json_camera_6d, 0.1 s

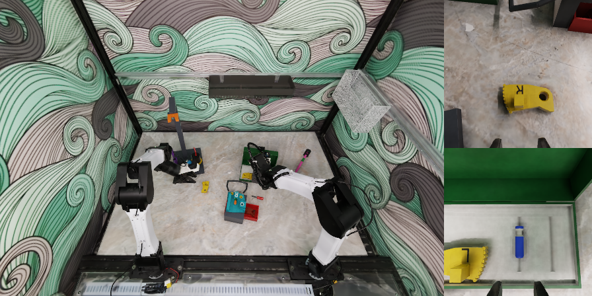R 197 138 949, 12 9 99, 98 14 -13, 26. L -137 149 936, 74 45 49, -4 77 -63, 29. Camera 879, 0 -64 -77
{"right": {"position": [0.197, 0.138, 0.949], "rotation": [0.155, -0.985, 0.073, 0.980, 0.144, -0.134], "gripper": 0.026}, "left": {"position": [-0.137, 0.149, 0.936], "rotation": [0.667, -0.449, -0.594, -0.045, 0.772, -0.634], "gripper": 0.029}}

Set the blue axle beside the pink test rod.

{"right": {"position": [0.200, 0.139, 0.965], "rotation": [0.155, -0.985, 0.076, 0.981, 0.144, -0.132], "gripper": 0.026}, "left": {"position": [-0.121, 0.159, 0.948], "rotation": [0.664, -0.454, -0.594, -0.045, 0.769, -0.638], "gripper": 0.030}}
